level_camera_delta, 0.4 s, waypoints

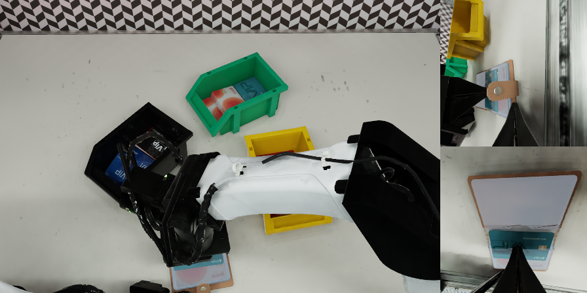R -46 694 272, -4 100 7, 98 3 18, 0. L -62 701 201, 49 64 59, 6 65 -76, 0. Camera 715, 0 81 58, 100 0 0

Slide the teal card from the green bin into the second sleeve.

R515515468489500495500 L495505500499501503500
